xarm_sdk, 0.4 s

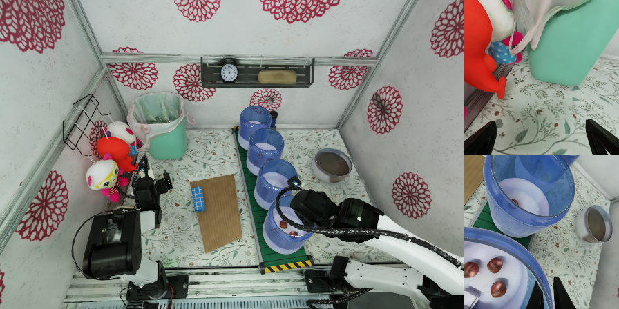R 193 -186 249, 68 -6 -73, 40 -80 44, 9. L 388 368 119, 92 20 -34, 23 -97 5, 91. Camera -113 80 888, 62 -4 -78, -4 -100 2
right.set_servo_cartesian([193.3, -186.4, 248.7, 148.9, -31.2, 44.1])
right.set_gripper_position(85)
left.set_servo_cartesian([387.9, 367.7, 118.5, 171.6, -69.6, 21.5])
left.set_gripper_position(850)

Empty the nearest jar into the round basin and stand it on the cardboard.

right.set_servo_cartesian([196.8, -185.0, 260.8, 148.1, -33.6, 44.0])
right.set_gripper_position(0)
left.set_servo_cartesian([388.0, 367.7, 118.6, 171.6, -69.7, 21.5])
